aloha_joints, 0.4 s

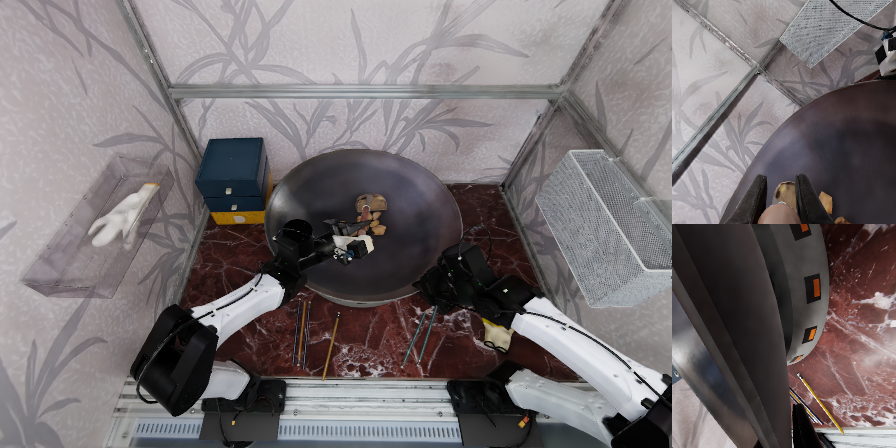R joints 34 59 44 -38 -9 94, 225 -127 164, 43 46 -78, -70 -37 -61, 6. L joints -31 79 44 34 29 49, 314 6 291, 48 -88 -2, -59 -30 -75, 19. Camera -117 70 881, 60 1 -80, 1 -100 -1
[-0.544, 1.377, 0.771, 0.597, 0.500, 0.850, 0.22, 0.591, 1.026, 0.775, -0.656, -0.157, 1.643, 0.07]

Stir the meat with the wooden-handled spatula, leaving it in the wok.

[-0.599, 1.256, 0.723, 0.335, 0.501, 0.758, 0.00, 0.591, 1.026, 0.775, -0.656, -0.157, 1.643, 0.00]
